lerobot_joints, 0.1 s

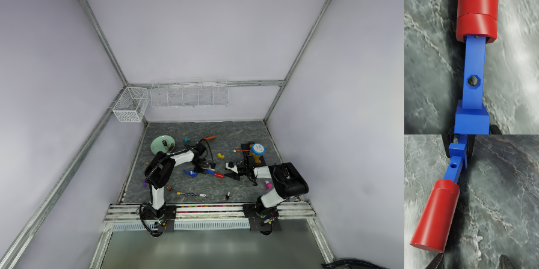R joints 9 92 23 9 -55 -53, 235 -128 21, 17 85 -50, 98 -21 -2, 43. L joints -38 111 68 -39 24 66, 247 24 15, -17 -42 -89, -96 29 5, 23. Camera -108 38 889, 62 0 -78, -2 -100 -1
{"right_j1.pos": 8.7, "right_j2.pos": 91.6, "right_j3.pos": 22.6, "right_j4.pos": 9.1, "right_j5.pos": -54.5, "right_j6.pos": -52.7, "right_grip.pos": 46, "left_j1.pos": -37.6, "left_j2.pos": 110.7, "left_j3.pos": 68.3, "left_j4.pos": -38.6, "left_j5.pos": 24.3, "left_j6.pos": 66.3, "left_grip.pos": 24}

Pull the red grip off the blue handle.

{"right_j1.pos": 8.7, "right_j2.pos": 91.5, "right_j3.pos": 22.6, "right_j4.pos": 9.6, "right_j5.pos": -54.7, "right_j6.pos": -52.9, "right_grip.pos": 47, "left_j1.pos": -38.0, "left_j2.pos": 111.0, "left_j3.pos": 69.6, "left_j4.pos": -32.8, "left_j5.pos": 25.6, "left_j6.pos": 61.7, "left_grip.pos": 23}
